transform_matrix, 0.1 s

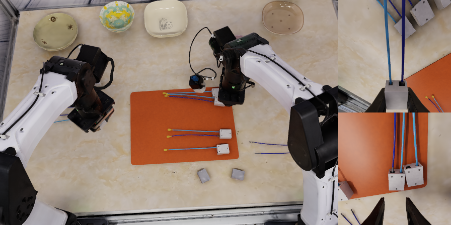R 372 -129 46, -1 -2 -100, 99 -15 -1, 33. L 276 227 100, -6 -1 -100, 80 -60 -4, 24. Camera 6 12 853, 37 4 -93, 1 -100 -4
right matrix: 0.153 0.988 -0.010 0.372 0.988 -0.153 -0.021 -0.129 -0.022 -0.007 -1.000 0.046; gripper: 0.033
left matrix: 0.600 0.798 -0.057 0.276 0.799 -0.602 -0.014 0.227 -0.045 -0.037 -0.998 0.100; gripper: 0.024

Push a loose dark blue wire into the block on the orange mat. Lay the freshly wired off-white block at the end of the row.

right matrix: 0.153 0.988 -0.011 0.372 0.988 -0.153 -0.020 -0.128 -0.021 -0.008 -1.000 0.046; gripper: 0.034
left matrix: 0.368 0.929 -0.028 0.276 0.930 -0.368 -0.006 0.245 -0.016 -0.024 -1.000 0.096; gripper: 0.000
